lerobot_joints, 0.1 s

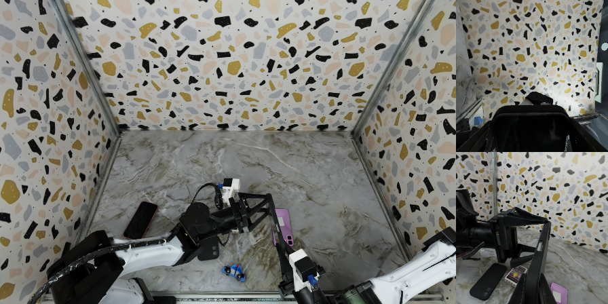R joints 114 53 37 -10 90 19, 80 -76 291, 92 38 2, 38 -91 15, 12. L joints -52 79 30 58 21 -92, 198 -47 278, 29 -94 16, -6 14 99, 74. Camera -138 62 889, 65 -1 -76, 0 -100 1
{"right_j1.pos": 113.7, "right_j2.pos": 53.2, "right_j3.pos": 36.6, "right_j4.pos": -10.3, "right_j5.pos": 90.5, "right_j6.pos": 19.1, "right_grip.pos": 13, "left_j1.pos": -51.7, "left_j2.pos": 78.8, "left_j3.pos": 29.7, "left_j4.pos": 58.0, "left_j5.pos": 21.0, "left_j6.pos": -92.4, "left_grip.pos": 80}

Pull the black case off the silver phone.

{"right_j1.pos": 116.8, "right_j2.pos": 55.6, "right_j3.pos": 37.8, "right_j4.pos": -8.2, "right_j5.pos": 88.7, "right_j6.pos": 22.0, "right_grip.pos": 0, "left_j1.pos": -52.5, "left_j2.pos": 80.1, "left_j3.pos": 32.6, "left_j4.pos": 55.7, "left_j5.pos": 20.1, "left_j6.pos": -92.1, "left_grip.pos": 65}
